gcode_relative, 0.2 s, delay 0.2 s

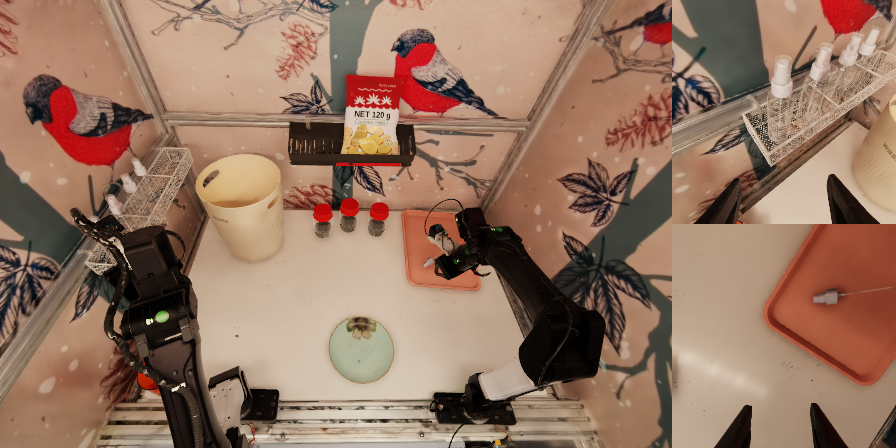R 326 -254 177, 28 12 -95, 50 -87 3, 40. L 174 464 421, 55 75 -37, 80 -60 -1, 58. Camera -153 78 916, 66 -1 -75, 1 -100 3

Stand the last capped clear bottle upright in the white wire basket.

T1 G91 G1 X0.0 Y0.0 Z0.0 A0.0 B0.0 C0.0 S40.2
T2 G91 G1 X-3.0 Y-5.4 Z0.7 A-0.2 B-0.1 C0.1 S57.9
